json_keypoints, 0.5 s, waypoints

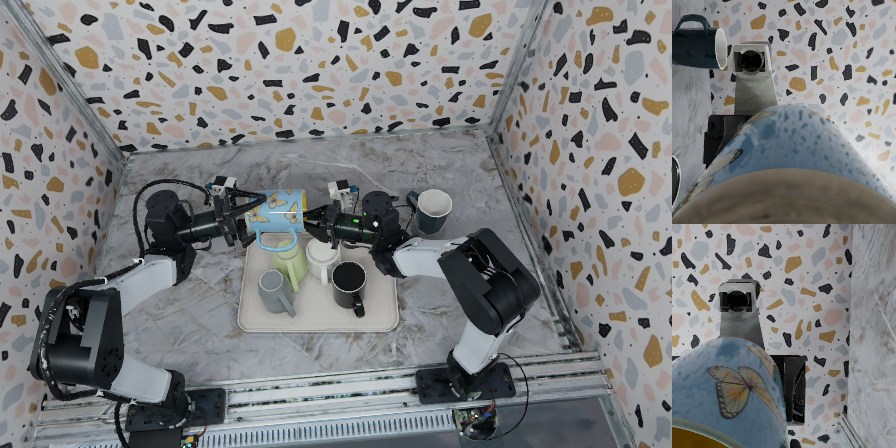R 322 18 211, 31 95 -6, -1 -6 -100, 6. L 322 87 249, 20 -98 -1, 3 0 100, 84. Camera -171 -40 943, 54 -2 -84, -8 -100 -2
{"right": {"points": [284.4, -95.3, 217.8, 322.3, 19.2, 223.8, 321.9, 17.6, 197.5]}, "left": {"points": [297.4, 204.7, 249.7, 323.4, 87.2, 300.7, 319.9, 87.2, 197.0]}}

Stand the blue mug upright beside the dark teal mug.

{"right": {"points": [278.3, -121.8, 223.2, 314.6, -7.0, 219.6, 314.3, -9.3, 199.7]}, "left": {"points": [292.2, 224.3, 249.0, 317.8, 106.4, 304.9, 314.5, 107.0, 190.4]}}
